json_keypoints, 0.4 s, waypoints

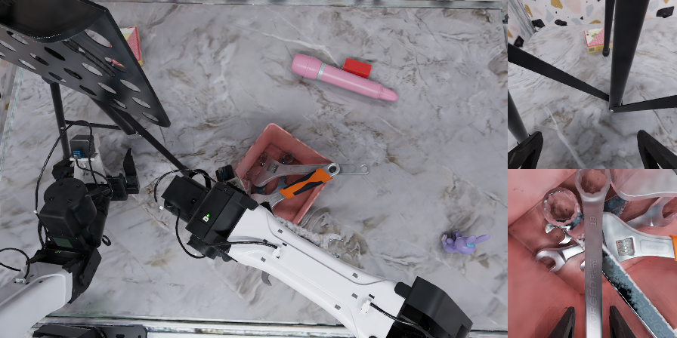R 209 2 74, 5 -19 -98, 38 -90 19, 31. L 352 301 66, 89 11 -45, 7 -99 -11, 93. Camera 149 0 755, 26 2 -97, 3 -100 -1
{"right": {"points": [203.5, 25.1, 191.2, 199.4, 25.2, 68.6, 218.9, -20.9, 78.6]}, "left": {"points": [245.7, 287.8, 119.9, 356.2, 245.4, 60.0, 348.0, 357.6, 72.4]}}

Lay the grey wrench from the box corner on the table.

{"right": {"points": [205.7, 23.4, 186.2, 201.0, 23.7, 63.7, 220.4, -21.5, 73.0]}}
